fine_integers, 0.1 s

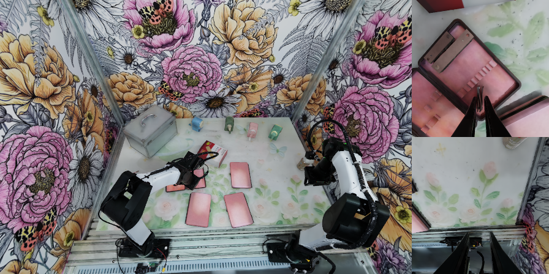R 242 -394 154, -1 0 -100, 0 -100 0, 33. L 293 130 28, 28 -20 -94, -59 -81 -1, 14. Camera -130 66 885, 64 0 -76, 3 -100 2
24242,-39381,15376,31400,71,-82,3281,29298,12951,2804,28524,-9241,5101,1364

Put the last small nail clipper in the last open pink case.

24257,-39371,15376,31404,97,-57,3184,29243,12977,3448,28471,-9360,5093,2469
